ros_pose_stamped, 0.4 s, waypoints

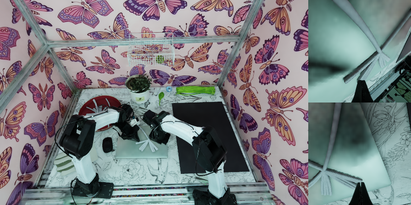R 257 -17 61, 0 1 -100, -37 -93 -1, 0. L 266 111 47, -23 -55 -81, -1 -83 56, 0. Camera -102 -29 881, 62 6 -78, 8 -100 -2
right_pose: {position: {x: 0.2568, y: -0.0173, z: 0.0607}, orientation: {x: -0.983, y: 0.186, z: 0.002, w: 0.005}}
right_gripper: {position: 0.0000}
left_pose: {position: {x: 0.2658, y: 0.1107, z: 0.0475}, orientation: {x: 0.950, y: -0.036, z: -0.109, w: 0.292}}
left_gripper: {position: 0.0000}

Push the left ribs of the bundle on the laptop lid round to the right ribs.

right_pose: {position: {x: 0.2571, y: -0.0176, z: 0.0597}, orientation: {x: -0.982, y: 0.186, z: 0.001, w: 0.004}}
right_gripper: {position: 0.0006}
left_pose: {position: {x: 0.2601, y: 0.1026, z: 0.0612}, orientation: {x: 0.942, y: -0.052, z: -0.106, w: 0.313}}
